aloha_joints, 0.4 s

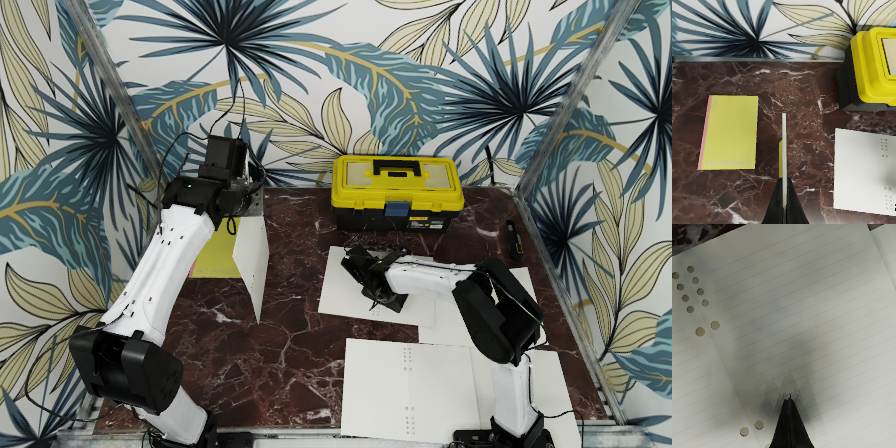R joints 40 117 76 -42 27 72, 346 -106 23, 36 -27 -89, -54 -84 3, 0. L joints -13 93 100 -55 -5 -12, 424 219 299, 66 -6 -75, -2 -100 6, 2. Camera -116 48 897, 62 -2 -78, -1 -100 1
[-0.233, 1.615, 1.742, -0.965, -0.089, -0.211, 0.02, 0.701, 2.045, 1.323, -0.733, 0.471, 1.249, 0.00]

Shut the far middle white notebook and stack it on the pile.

[-0.148, 2.065, 2.340, -1.139, -0.195, -0.018, 0.00, 0.702, 2.111, 1.300, -0.723, 0.447, 1.231, 0.00]
